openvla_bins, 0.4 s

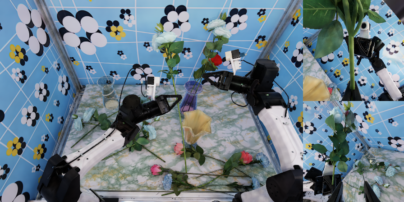R 212 -95 668, -89 -29 35, 39 -10 91, 33. L 101 -12 653, 92 -38 11, 9 -6 -99, 2. Camera 888, 0 -64 -77

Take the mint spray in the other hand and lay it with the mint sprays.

157 119 193 152 183 174 94 104 154 154 90 89 106 0
